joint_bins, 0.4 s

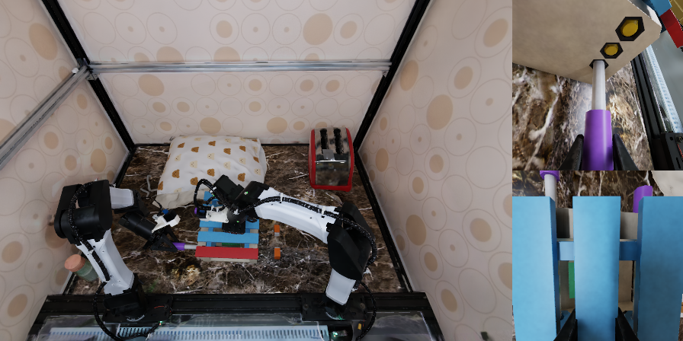R joints 56 99 81 -50 0 -33, 225 27 149, 21 31 -93, 98 -5 20, 32. L joints 12 112 53 -74 45 109, 187 222 56, -31 -80 -51, -88 4 48, 25. Camera -151 -56 866, 64 -1 -76, -1 -100 0

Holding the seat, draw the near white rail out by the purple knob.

127 127 126 130 127 128 74 138 133 133 122 122 137 54
